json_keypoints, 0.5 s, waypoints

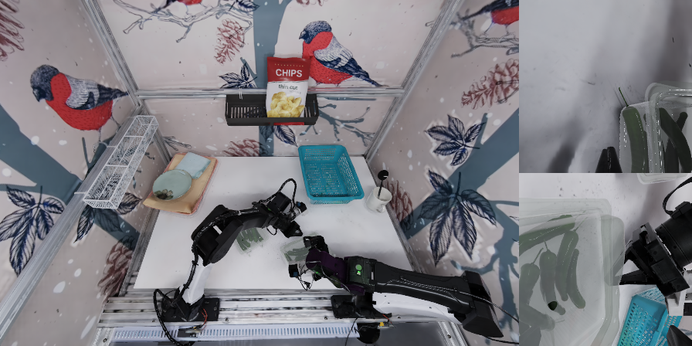R 165 -127 116, 66 24 -71, 67 24 71, 90. L 265 -117 38, -16 -74 -65, -78 -31 55, 0. Camera -107 60 898, 64 -1 -77, -2 -100 0
{"right": {"points": [85.2, -156.3, 201.1, 127.9, -140.0, 77.3, 201.2, -114.1, 154.7]}, "left": {"points": [284.6, -28.2, 116.2, 257.3, -120.3, 43.6, 272.9, -114.2, 32.7]}}

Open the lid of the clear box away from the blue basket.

{"right": {"points": [105.1, -151.7, 252.5, 147.5, -136.2, 128.4, 220.9, -108.7, 206.0]}, "left": {"points": [303.9, -16.4, 103.8, 262.4, -113.2, 45.6, 275.5, -108.2, 31.4]}}
